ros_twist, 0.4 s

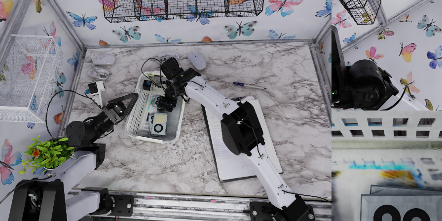R 414 123 39, 4 54 -84, 99 -14 -4, 76. L 308 173 278, 61 -77 21, -48 -15 86, 76. Camera 0 -5 854, 41 12 -90, 5 -99 -11

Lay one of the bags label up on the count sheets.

right_twist: {linear: {x: -0.004, y: -0.001, z: -0.026}, angular: {x: -0.01, y: 0.01, z: 0.00}}
right_gripper: {position: 0.076}
left_twist: {linear: {x: 0.000, y: 0.000, z: 0.000}, angular: {x: 0.00, y: 0.00, z: 0.00}}
left_gripper: {position: 0.076}
